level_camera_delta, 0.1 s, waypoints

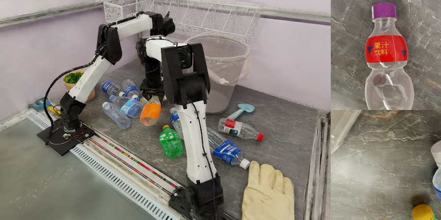R -39 468 632, 4 100 8, 97 -2 -22, 41. L -29 454 969, 7 96 26, 98 -11 14, 89. Camera 577, 0 63 78, 100 0 0

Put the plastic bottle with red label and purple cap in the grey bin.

R504479501506501500459 L497502496499501502499
